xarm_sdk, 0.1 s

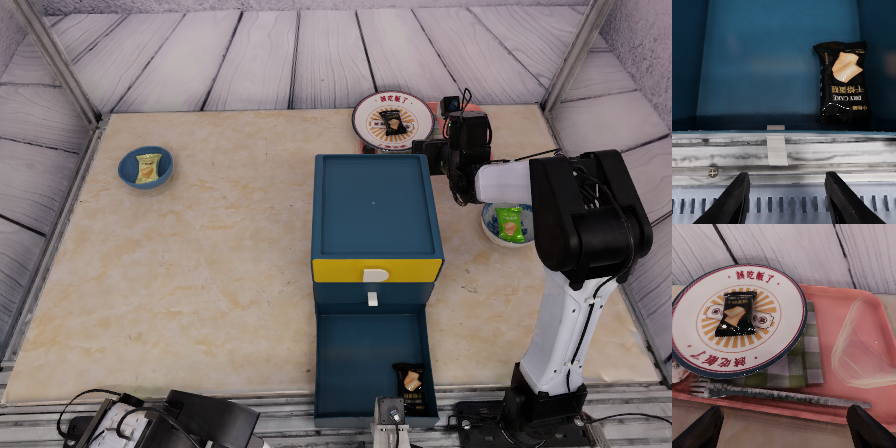R 534 -247 83, 85 4 -53, 5 -100 0, 86. L -34 -79 53, 63 1 -78, -1 -100 -1, 53. Camera -117 -8 747, 57 -2 -82, -3 -100 0
right.set_servo_cartesian([534.2, -247.4, 82.6, 179.8, -58.0, 2.8])
right.set_gripper_position(847)
left.set_servo_cartesian([-33.6, -78.9, 53.3, -179.0, -38.7, -1.0])
left.set_gripper_position(525)

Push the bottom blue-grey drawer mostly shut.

right.set_servo_cartesian([523.4, -288.3, 87.6, 180.4, -64.8, -0.9])
right.set_gripper_position(848)
left.set_servo_cartesian([-33.5, -78.7, 53.0, -179.1, -38.7, -0.9])
left.set_gripper_position(519)
